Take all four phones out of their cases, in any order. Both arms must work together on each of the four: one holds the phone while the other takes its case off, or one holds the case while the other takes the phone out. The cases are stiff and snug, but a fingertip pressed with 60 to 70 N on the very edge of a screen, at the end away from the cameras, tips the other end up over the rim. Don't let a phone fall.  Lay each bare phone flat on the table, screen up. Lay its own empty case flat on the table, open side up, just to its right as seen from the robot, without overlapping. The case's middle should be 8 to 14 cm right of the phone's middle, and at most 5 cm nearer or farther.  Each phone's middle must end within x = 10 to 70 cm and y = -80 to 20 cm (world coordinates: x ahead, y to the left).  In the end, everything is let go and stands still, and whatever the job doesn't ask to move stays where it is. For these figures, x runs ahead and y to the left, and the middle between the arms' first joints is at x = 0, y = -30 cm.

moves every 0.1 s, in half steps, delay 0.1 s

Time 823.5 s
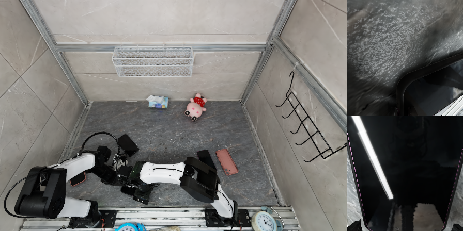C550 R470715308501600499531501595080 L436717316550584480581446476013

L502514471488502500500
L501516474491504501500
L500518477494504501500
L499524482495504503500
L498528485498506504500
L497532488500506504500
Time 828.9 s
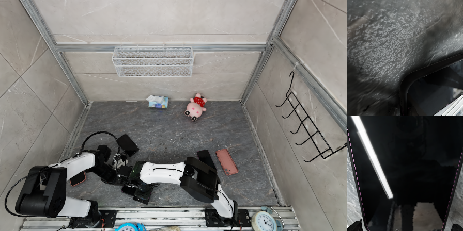C550 R470715308501600499531501595079 L436716317551584480580446476013

R501502497 L495486496500498500500
L495486491500492500500
R502502496 L495492491500492500500
R502500496 L495498491500494500500
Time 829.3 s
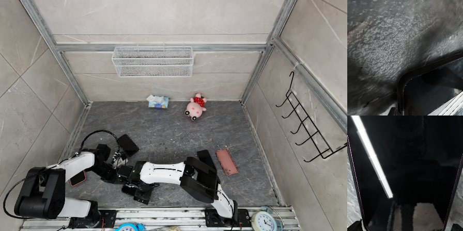C550 R470715308501600499531501595079 L437714318551584482580446475013

R502498496 L495504487496496500500
R501496497 L496504486
R497494499 L496504486
R496492498 L496504486
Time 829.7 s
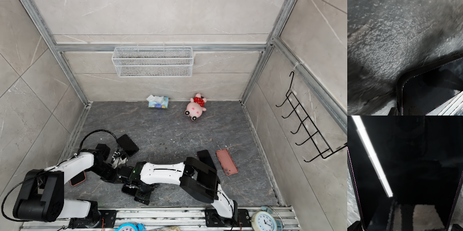C550 R471716307502600499530501595079 L437714319551584483581446475013

R497492499 L496504486
R497492499 L496504486
R498494501 L497502490
R498494501 L499500494
hold
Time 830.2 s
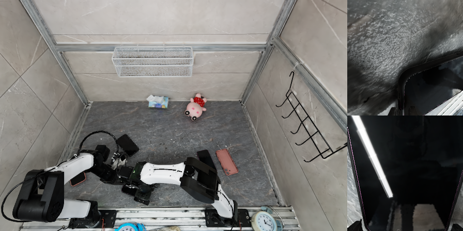C550 R471716307501600499530501595079 L436714317551584482581446477013

hold
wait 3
L502504499
L506508499502498499500
L506510499
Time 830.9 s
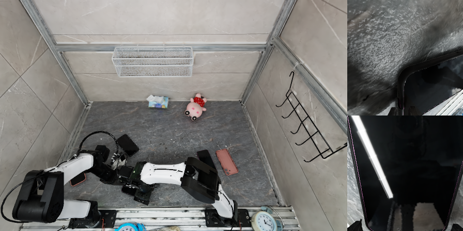C550 R470715307501600499531501595079 L436715316551584482581446478013

L509510504
L508506509
L507502512
L506502510
